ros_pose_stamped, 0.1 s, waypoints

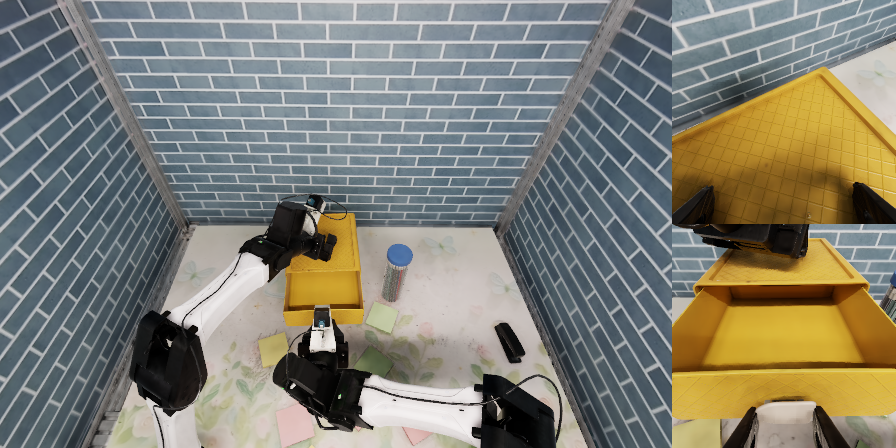R 270 34 193, 95 4 -32, 4 -100 1, 37. L 505 60 236, 73 -37 -58, -45 -89 0, 93. Camera -65 0 888, 68 1 -73, 2 -100 0
right_pose: {position: {x: 0.2700, y: 0.0342, z: 0.1925}, orientation: {x: -0.814, y: -0.019, z: -0.581, w: 0.010}}
right_gripper: {position: 0.0368}
left_pose: {position: {x: 0.5053, y: 0.0597, z: 0.2361}, orientation: {x: 0.864, y: -0.206, z: 0.448, w: 0.106}}
left_gripper: {position: 0.0932}

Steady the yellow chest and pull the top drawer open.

right_pose: {position: {x: 0.2171, y: 0.0281, z: 0.1884}, orientation: {x: -0.818, y: -0.026, z: -0.574, w: 0.016}}
right_gripper: {position: 0.0262}
left_pose: {position: {x: 0.5015, y: 0.0624, z: 0.2212}, orientation: {x: 0.876, y: -0.208, z: 0.424, w: 0.101}}
